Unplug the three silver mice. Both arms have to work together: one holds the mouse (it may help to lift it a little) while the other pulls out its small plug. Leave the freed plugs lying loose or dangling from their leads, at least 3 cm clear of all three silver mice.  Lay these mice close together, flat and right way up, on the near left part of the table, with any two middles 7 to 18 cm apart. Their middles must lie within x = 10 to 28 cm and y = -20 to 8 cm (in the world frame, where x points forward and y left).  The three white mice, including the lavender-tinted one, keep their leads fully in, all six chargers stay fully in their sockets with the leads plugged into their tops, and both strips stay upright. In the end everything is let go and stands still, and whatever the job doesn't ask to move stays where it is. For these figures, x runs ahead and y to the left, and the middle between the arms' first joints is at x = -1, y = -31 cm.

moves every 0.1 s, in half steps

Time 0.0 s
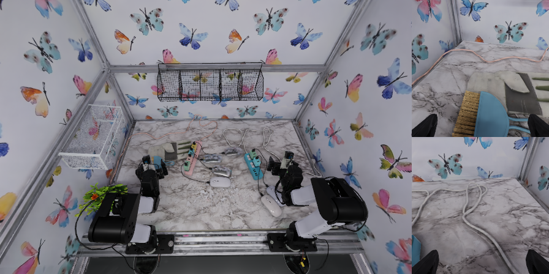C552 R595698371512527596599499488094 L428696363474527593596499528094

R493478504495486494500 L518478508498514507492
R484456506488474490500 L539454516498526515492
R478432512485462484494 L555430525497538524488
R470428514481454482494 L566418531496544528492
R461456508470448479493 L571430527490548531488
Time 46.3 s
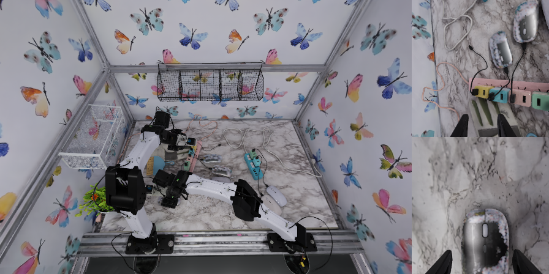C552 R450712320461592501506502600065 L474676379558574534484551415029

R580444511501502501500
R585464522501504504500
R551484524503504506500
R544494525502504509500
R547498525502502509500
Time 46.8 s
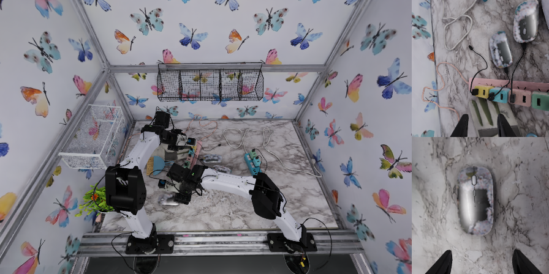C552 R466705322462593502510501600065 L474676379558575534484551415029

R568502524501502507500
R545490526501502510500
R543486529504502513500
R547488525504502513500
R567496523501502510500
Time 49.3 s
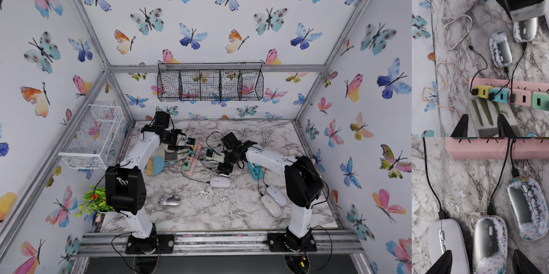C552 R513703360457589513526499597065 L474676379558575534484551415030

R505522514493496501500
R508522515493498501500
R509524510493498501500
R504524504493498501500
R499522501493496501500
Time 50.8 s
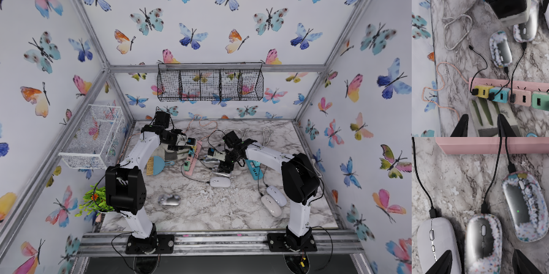C552 R514706363456589510525502597065 L474676379558575534484551415030

hold
R494512503500502500500
R488524505500506500500
R485532508500508500500
R483536508500510500500
R485532508500510500500
R487528504501508499500
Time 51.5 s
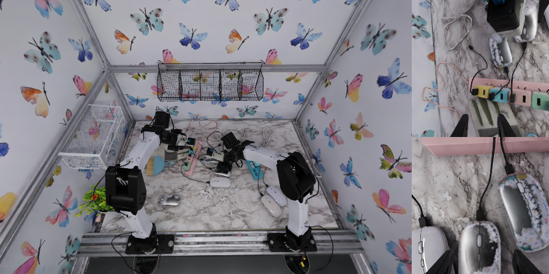C552 R513710365455589511528503596065 L474676379558575534484551415030

R492530500501506499500
R497532497
R503538494
R506542492500504494500
R506536492500504494500
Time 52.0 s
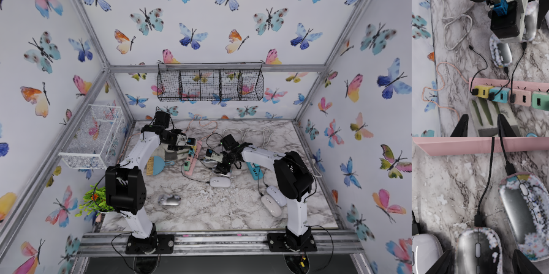C552 R512714365455588512529502596065 L474676379558575534484551415030

R509532492
R513528491
R516528491
R519524491
R519518491
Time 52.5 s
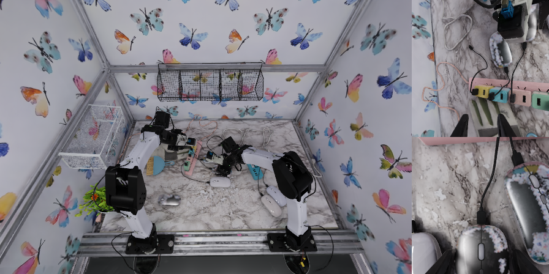C552 R513717364455589511529503596065 L474676379558575534484551415030

R519514494
R516510496
R511504501
R510502499
R509502498
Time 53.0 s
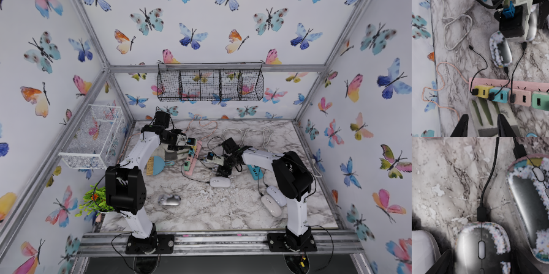C552 R514719363456589511530503595065 L474676379558575534484551415030

R510502496
R509500498
R506496500
R501492501
R501490501
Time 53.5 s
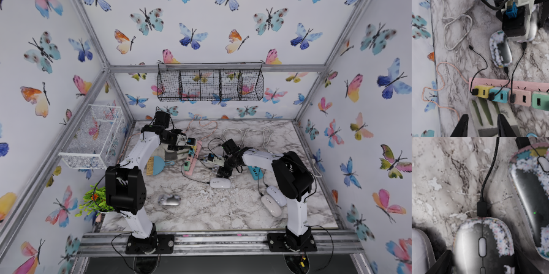C552 R515720363457590512530502595065 L474676379558575534484551415030

R499492501
R499492501
R499496499
hold
hold
hold
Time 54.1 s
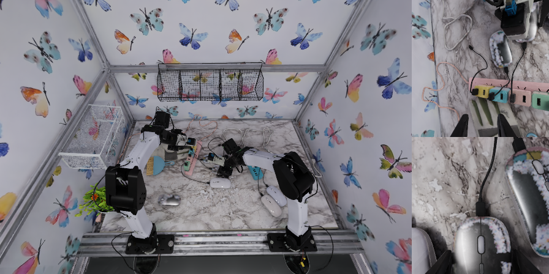C552 R515719363457589513531501595065 L474676379558575534484551415030

R499500499499500501478
R499500499499500501478
R499500499499500501488
R499500499499500501489
R500500500499500501489
R499500499499498501489
R501478501
R504456502
R508440506502488511490 L522508485
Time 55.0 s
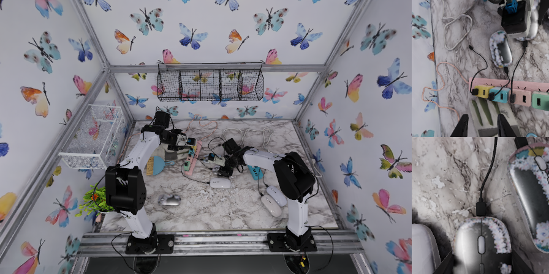C552 R516718362457590511530503595055 L474676379557575534484551415030

R511426515506476524490 L544518471
R512426519507470531490 L563528459
R508430517507466534490 L575522451
R498438510507466531490 L564504463509496498500
R491438505507466529490 L559500470511494498500
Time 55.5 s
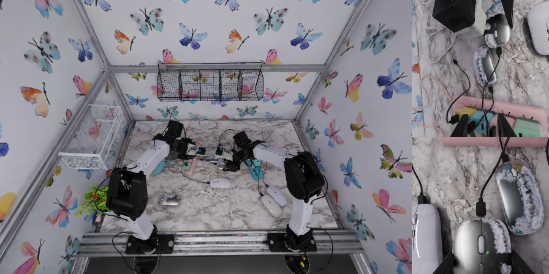C552 R521709366445583507518504598055 L486685370557577529480547414030

R491436505507468529490 L561502472510492496500
R494438505507470529490 L558506472509492498500
R491452502506478522490 L555508480507492496500
R487466498504484516490 L544506492507492496500
R485474495502488511490 L536504497509492495500
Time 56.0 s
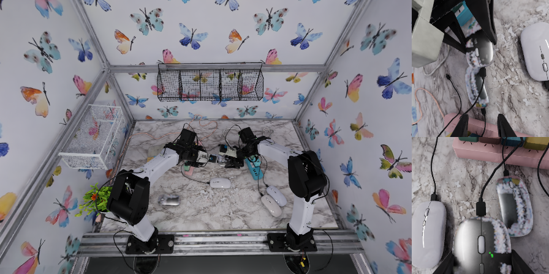C552 R523704367437577502507503600055 L498689364557577530480548415030

R486474499502492511490 L531506499507492496500
R484476501502494509490 L520504498506494497500
R484476501502494509490 L515506505506494497500
R489478502501496507490 L512510508503494497500
R491486502501496504490 L512516508
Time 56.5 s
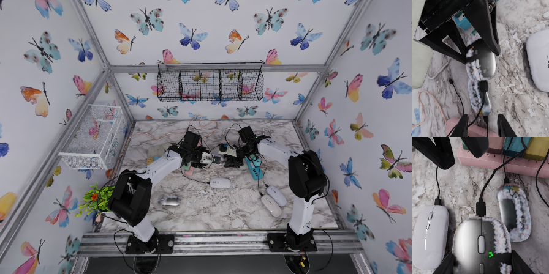C552 R521701367434575501504502600055 L502690364557575533482551416030

R496494498 L514520506
L514522506
L514520506
L513516505
L508510503
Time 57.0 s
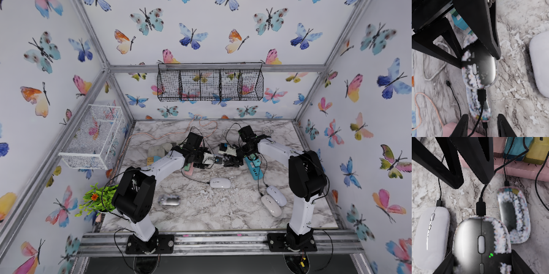C552 R521700367433574500503503600055 L504693365557575533483550415030

L506506503
L504506502
L503506500
L503506500
L501508499
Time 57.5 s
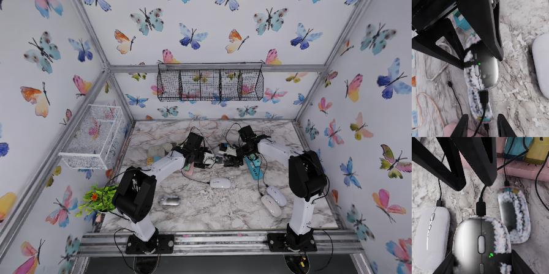C552 R521700367433574500503503600055 L504693366557575534484551415030

L500508497
L500504500
L500502500
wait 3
L507508502
L513514505
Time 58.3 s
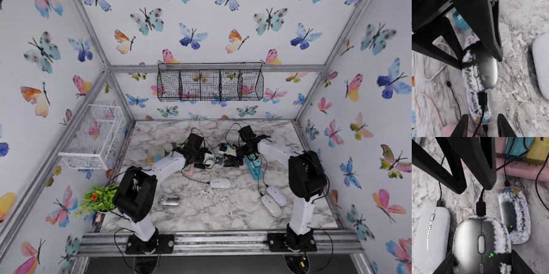C552 R521700367433574500503503600055 L505694366557575534484551415030

L515520508
L515518511
L511508512
L511504512
L512502513
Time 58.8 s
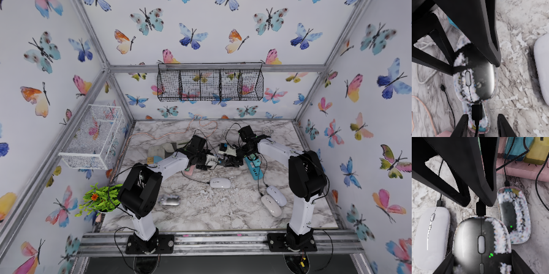C552 R521700367433574500503503600055 L507699366556576533483549415030

L511500512
L511500512
L511496512
L508494512
L507490510
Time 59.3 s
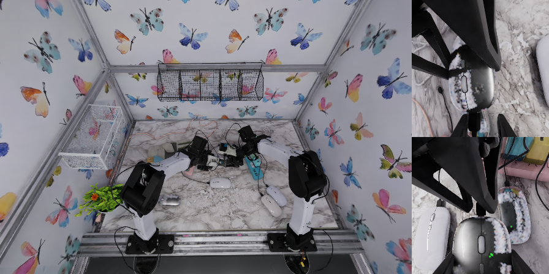C552 R521700367433574500503503600055 L508701367556576533483549414030

L507488510
L505488509
L505488509
L505488509
L504490507
L503494506
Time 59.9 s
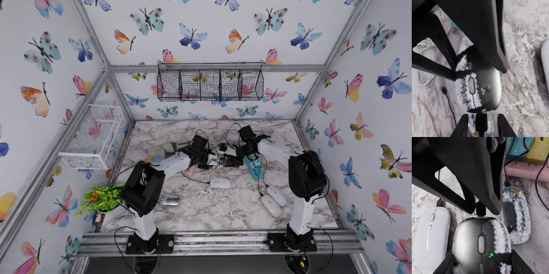C552 R521700367433574500503503600055 L509700368557575534484550415030

hold
hold
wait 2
L500500500499500499471
L500500500499500499471
L499500499499500499489
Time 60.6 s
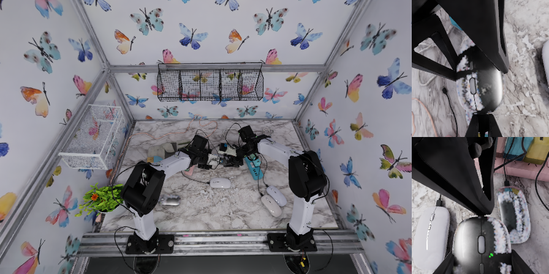C552 R521700367433575500503502600055 L509700368557575534484550415009

L499500499499500499492
L499500499500500500492
L500500500500500500492
R510502499 L492496500
R518502499 L483492499
R528502499 L477488499
R534504496 L472484496
R541504498 L465482497
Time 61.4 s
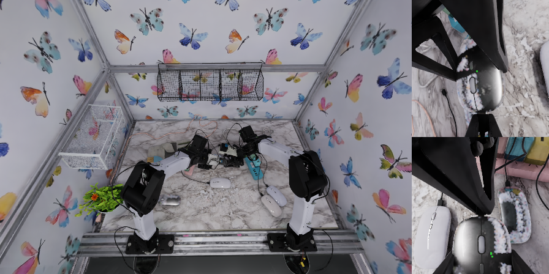C552 R521700366432573500502503600055 L509699367559574532483550415009

R544504498 L459480499
R547506501 L453480502
R551506502 L448480502503494506492
R555510501500504494490 L443480503501494507492
R561514501499506493490 L439482501500492508492
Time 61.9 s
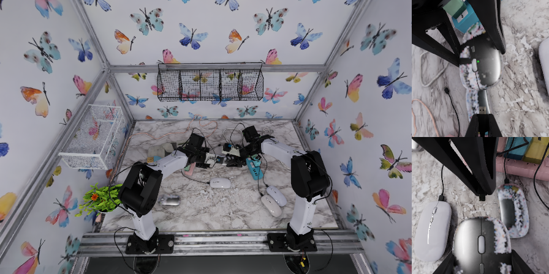C552 R526701367431573500502502600055 L506697369560573532485550415009

R545508499499504493490 L453486496501494507492
R520498495 L476488489503500506492
R512494495 L484488488503502506492
R509494495 L488490487
R509494495 L488490487
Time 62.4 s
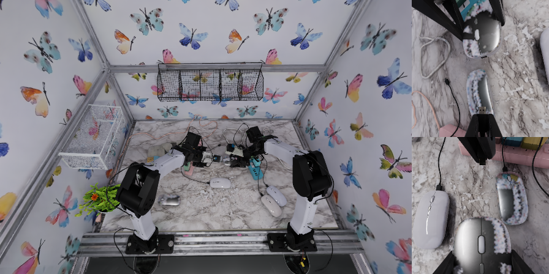C552 R529702367433574501503502600055 L502697369558575532485549414009

R509494495 L489488488
R509496495 L491490490
R504498496 L493496493
R504502496 L495506494
R503504497 L496510496
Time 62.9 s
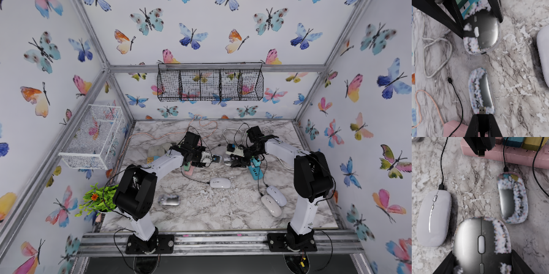C552 R530701366433574500503502600055 L501695368557575533484550415009

R501504499 L497508497
hold
hold
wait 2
R510486478499502496490 L506518489498494507492
R519470453499502490490 L511538474496490517492
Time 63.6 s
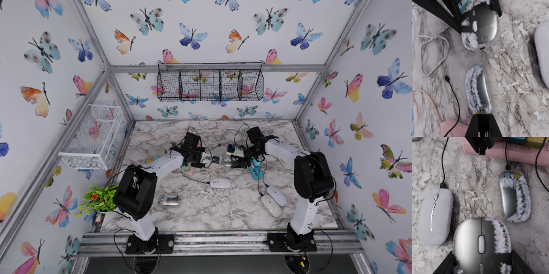C552 R531701364434575500503502600055 L501697367555577533483549414009

R522462444501502489490 L510546469495488521492
R514462433501502486490 L508550479498490515492
R505480422499502484490 L494556497499488511492
R500496419494502484490 L488560505500490508492
R488514422494502484490 L491558511500490506492
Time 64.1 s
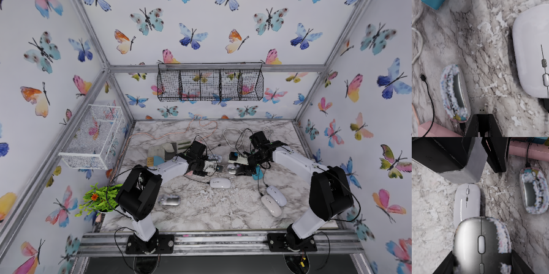C552 R533694350440580501502500600055 L501707361546583532481545413009

R481522428495506486490 L497556514501492504492
R475528434496506487490 L498550515501494501492
R467528440499508487490 L502534514503496500522
R460526450503508489490 L504518513503496497522
R460526456503510492490 L505510512503496497517
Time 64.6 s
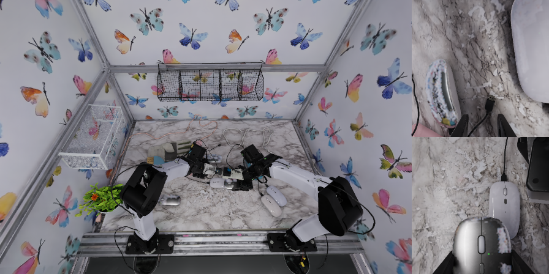C552 R528700333448586497501504600055 L500713362543584534481545413029

R451524461505510493490 L504508510
R442520466504512496490 L503510506
R436516472506510497490 L503512506
R427512477504510499490 L499484501
R420510484504512499490 L493456495499500499500
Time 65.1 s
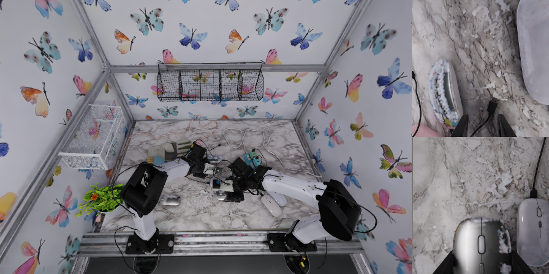C552 R517703322452588497501503600055 L500713362543583534482545413029

R420512489504512499490 L490436492
R414510495503512500490 L489404497
R408502500506512503490 L489382499504504496500
R402498500507510505490 L486378497504506496500
R426498505505510506490 L488412490501506499500
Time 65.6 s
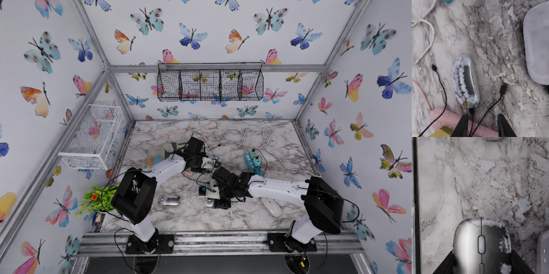C552 R504706316455589498501503600055 L498698363544582537484547413029

R426500502504510504490 L479424492499508499500
R421502499503510503490 L470428497497510500500
R407502496504508502490 L461412508499510499500
R425502495504506504490 L473422503503510497500
R434506495504506502490 L473422503502512496500
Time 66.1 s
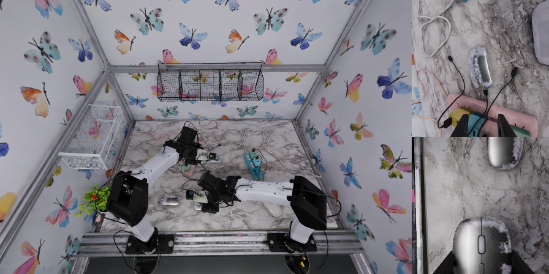C552 R492707312455589499502503600055 L492687367544582536484547413029

R435508497504508502490 L467424503502514496500
R421510496504506502490 L458414516502514496500
R437510493 L467434511502512496500
R448518496 L471442504499514496500
R457522501501506501490 L475458499493514498500
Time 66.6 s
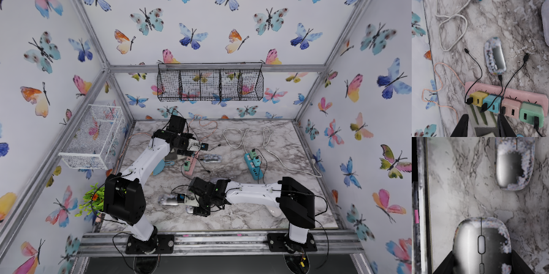C552 R483708309456590499503502600055 L484674372546580538483550415029

R455524504501506501490 L471454504496514498500
R453522505503506503490 L471454507497512497500
R456514502504504504490 L483470496496512498500
R459516505504504507490 L498484489493512498500
R463520510504504507490 L505494485493510498500
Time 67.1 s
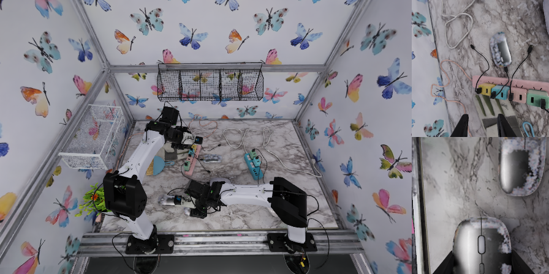C552 R480712309458591499504503600055 L479668375547580537480550416029

R464524511504504507490 L506496486494508497500
R468524510505504506490 L506492489497508497500
R470524508505504506490 L505490490497506497500
R474524507504502504490 L505490490497506497500
R477528505 L505492493
